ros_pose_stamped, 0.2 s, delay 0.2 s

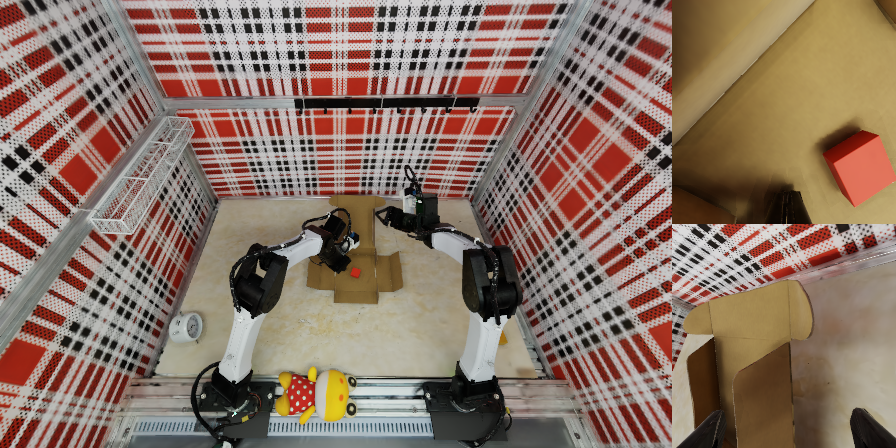R 536 -143 136, 64 60 -47, 23 -74 -63, 72. L 397 12 16, 9 -37 -92, -73 -65 19, 0. Camera -108 27 882, 63 1 -77, 0 -100 -1
right_pose: {position: {x: 0.5359, y: -0.1427, z: 0.1364}, orientation: {x: -0.858, y: 0.020, z: -0.366, w: 0.359}}
right_gripper: {position: 0.0724}
left_pose: {position: {x: 0.3969, y: 0.0119, z: 0.0163}, orientation: {x: 0.902, y: -0.385, z: 0.117, w: 0.157}}
left_gripper: {position: 0.0000}

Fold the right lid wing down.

right_pose: {position: {x: 0.5592, y: -0.1546, z: 0.1492}, orientation: {x: -0.828, y: 0.002, z: -0.382, w: 0.410}}
right_gripper: {position: 0.0733}
left_pose: {position: {x: 0.3826, y: 0.0260, z: -0.0058}, orientation: {x: 0.911, y: -0.381, z: 0.078, w: 0.137}}
